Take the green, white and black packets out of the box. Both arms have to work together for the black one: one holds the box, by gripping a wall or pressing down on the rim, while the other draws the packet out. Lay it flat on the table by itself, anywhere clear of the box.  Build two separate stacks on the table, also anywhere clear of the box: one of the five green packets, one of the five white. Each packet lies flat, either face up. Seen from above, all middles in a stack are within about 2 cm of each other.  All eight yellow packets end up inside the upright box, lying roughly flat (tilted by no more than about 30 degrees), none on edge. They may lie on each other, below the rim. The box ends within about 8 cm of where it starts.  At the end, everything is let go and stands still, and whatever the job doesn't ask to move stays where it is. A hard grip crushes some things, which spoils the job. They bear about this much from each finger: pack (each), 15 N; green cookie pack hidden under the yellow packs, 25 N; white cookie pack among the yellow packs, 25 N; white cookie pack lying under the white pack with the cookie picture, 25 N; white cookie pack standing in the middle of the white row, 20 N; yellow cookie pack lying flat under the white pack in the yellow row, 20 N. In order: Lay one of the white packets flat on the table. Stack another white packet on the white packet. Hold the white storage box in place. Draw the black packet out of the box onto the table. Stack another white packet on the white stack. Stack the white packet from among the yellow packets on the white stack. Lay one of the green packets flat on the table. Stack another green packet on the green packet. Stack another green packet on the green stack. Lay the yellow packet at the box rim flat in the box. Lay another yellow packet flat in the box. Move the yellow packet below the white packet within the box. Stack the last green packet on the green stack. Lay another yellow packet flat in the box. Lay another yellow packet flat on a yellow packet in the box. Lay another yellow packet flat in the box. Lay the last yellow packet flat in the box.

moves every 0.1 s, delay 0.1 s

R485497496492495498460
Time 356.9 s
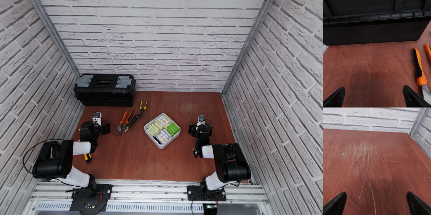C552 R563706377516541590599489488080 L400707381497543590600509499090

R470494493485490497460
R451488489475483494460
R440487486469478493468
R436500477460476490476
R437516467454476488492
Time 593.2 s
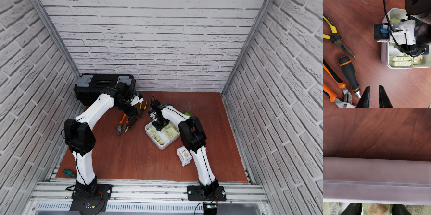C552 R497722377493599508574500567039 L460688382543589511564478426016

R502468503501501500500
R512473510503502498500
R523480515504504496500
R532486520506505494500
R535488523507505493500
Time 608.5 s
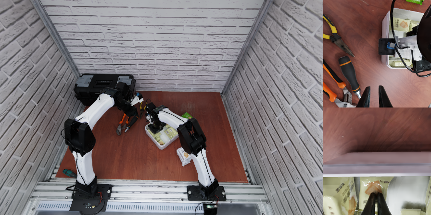C552 R492720370491599507578503563002 L460688382543589511564478426016

R526499524503500498500
R527499525503500497500
R521499522504500497500
R515499518504500497500
R510499515504499498500
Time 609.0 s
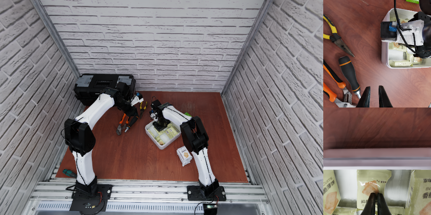C552 R498720374491599506578503563002 L460688382543589511564478426016

R508499514504500498500
R508489514504500498500
R508479514504501498500
R506466511504501498500
R500454506504500500500
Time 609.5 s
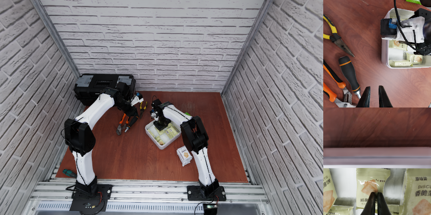C552 R500718375494600506578501562002 L460688382543589511564478426016

R480460486505500501500
R464471466504500502500
R457480456504500502500
R456479458505500504500
R472476481507503505500
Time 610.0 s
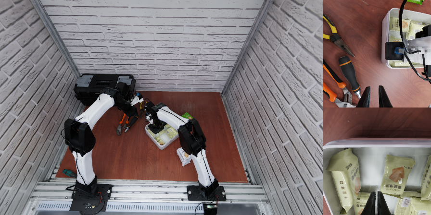C552 R489715361498600502575500567002 L460688382543589511564478426016

R486474500508505506500
R493475510508505507500
R493475510508504507500
R493475510507503507500
R493475510508502507500
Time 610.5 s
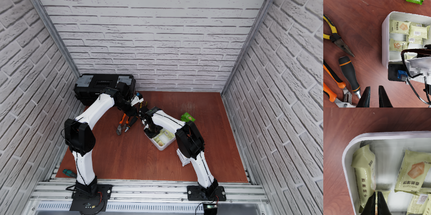C552 R487714359499600503577499564002 L460688382543589511564478426016

R493477509507501507500
R495483508505501505500
R497493505502501503500
R499502502
R500504501
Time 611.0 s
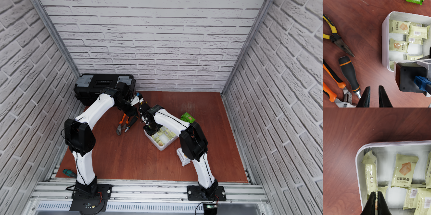C552 R486707361493599510578499563002 L460688382543589511564478426016

R499504500
R500504500
R500504500
R500504499
R500503499
R500503499
R500503499
R500503499
R500503499
R500502499
hold
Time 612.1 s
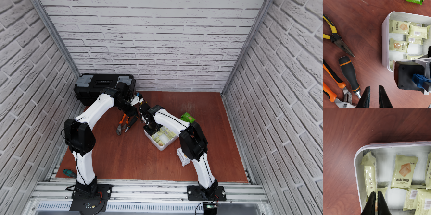C552 R486708361493599510578499563002 L460688382543589511564478426016

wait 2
R494502498500498500500
R489503497500497500500
R490504498500497500500
R492504498
R494504497
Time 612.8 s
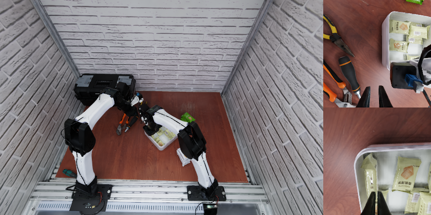C552 R485710361494599509578499563002 L460688382543589511564478426016

R495505498
R495508498
R496511497
R497511496
R498508496
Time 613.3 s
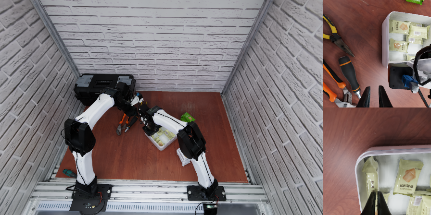C552 R484711362493599510578499563002 L460688382543589511564478426016

R497505497
R497504497
R498504496
R498504496
R498504496
R499502497
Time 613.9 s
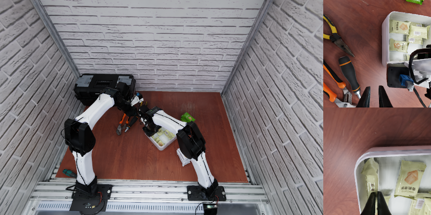C552 R483713361492599510577499564002 L460688382543589511564478426016

R499501497
R500501498
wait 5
R508500505
R515499511
R521496516
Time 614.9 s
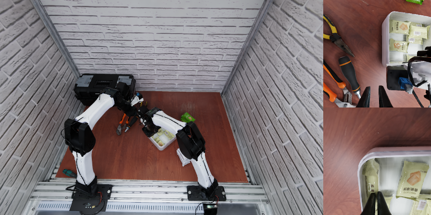C552 R483713361492599510576499565002 L460688382543589511564478426016

R525494520
R522494517
R516493512
R507493506
R503493505
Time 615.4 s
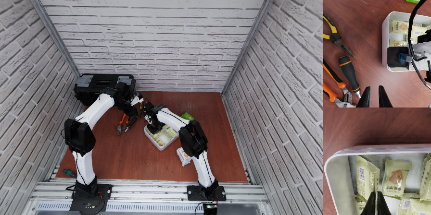C552 R490713366493599508577500564002 L460688382543589511564478426016

R506475503
R509458501
R521463492
R533474483503501501500
R532483484
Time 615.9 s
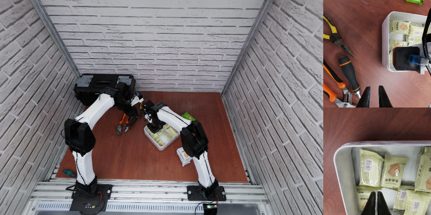C552 R494708362495600506576500565002 L460688382543589511564478426016

R518486496504501502500
R502487508505501503500
R499490508505501503500
R500490507504501503500
R501490507504501503500
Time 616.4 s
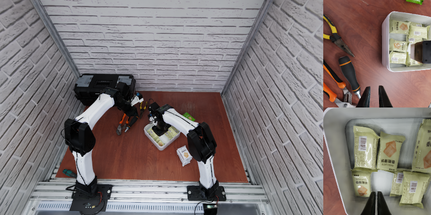C552 R498707359495600506576500565002 L460688382543589511564478426016

R501490506504501502500
R501491504503501502500
R500494502
R501498501
hold
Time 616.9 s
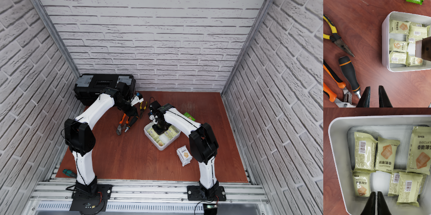C552 R498704361492599510576500565002 L460688382543589511564478426016

hold
hold
hold
hold
R501485500500500499540
R503469500500499499540
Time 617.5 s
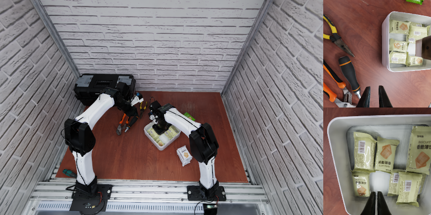C552 R499704361493599509576500565019 L460688382543589511564478426016

R515447501500499500540
R527433502500499500529
R546435499498499499520
R557440496497499498506
R555456491495498497500
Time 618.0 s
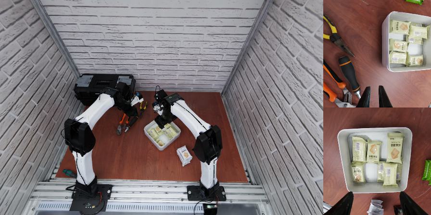C552 R512679366491599515578498562069 L460688382543589511564478426016

R547467489494496497500
R526482488494495498500
R510491488495495500500
R500496489496496501500
R497497492497497501500
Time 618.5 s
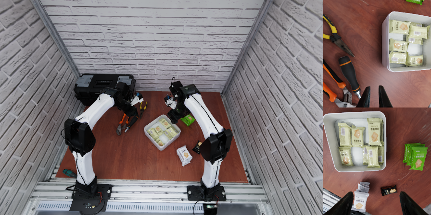C552 R522674365494599511577498563069 L460688382543589511564478426016

R496496494498498501500
R496496494
R496497496
R496498497
R497499499
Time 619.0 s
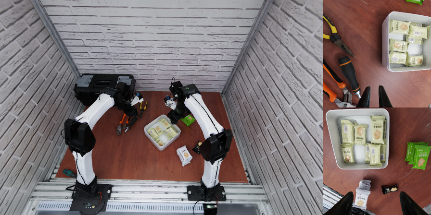C552 R522673363493599509577499564069 L460688382543589511564478426016

hold
hold
hold
hold
hold
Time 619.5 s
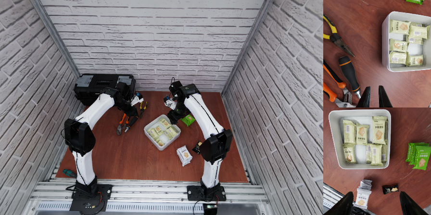C552 R521673363493599509576500565069 L460688382543589511564478426016

hold
hold
hold
hold
hold
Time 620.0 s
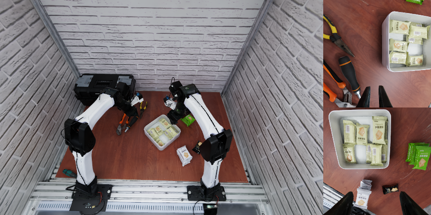C552 R521673363493599509576500565069 L460688382543589511564478426016

hold
hold
hold
hold
hold
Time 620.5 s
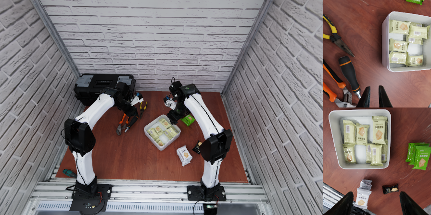C552 R521673363493599509576500565069 L460688382543589511564478426016

done
